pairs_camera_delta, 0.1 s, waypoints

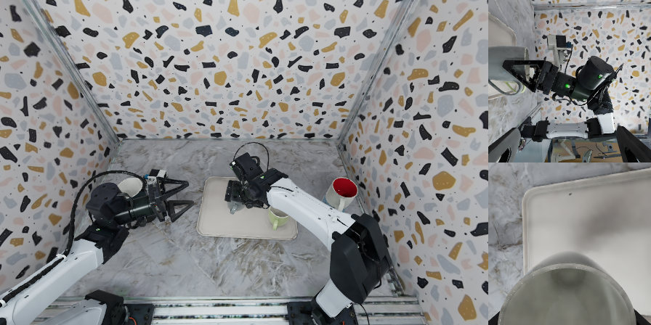R -13 121 751, -28 28 92, 95 23 22, 80. L -162 91 606, 93 -26 26, 3 -66 -75, 94. Camera 792, 2 -64 -77

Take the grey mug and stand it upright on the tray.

R: position x=+16 y=+19 z=+10 rotation rx=-2.4 ry=+9.1 rz=-9.7 grip=-41 | L: position x=-1 y=-1 z=+0 rotation rx=+0.4 ry=+0.0 rz=+0.0 grip=+1
